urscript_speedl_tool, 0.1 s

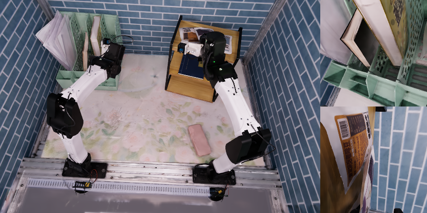R 199 563 632, 4 27 96, -1 -96 27, 31. L -273 729 647, -53 54 66, 84 44 32, 88. Camera 959, 2 87 48, 100 -3 0

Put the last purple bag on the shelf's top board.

speedl(in_tool([0.001, -0.038, -0.093, 0.03, -0.01, -0.01]), a=5) # right
rq_move(162) # right
speedl(in_tool([0.000, 0.000, 0.000, 0.00, 0.00, 0.00]), a=5) # left
rq_move(0) # left
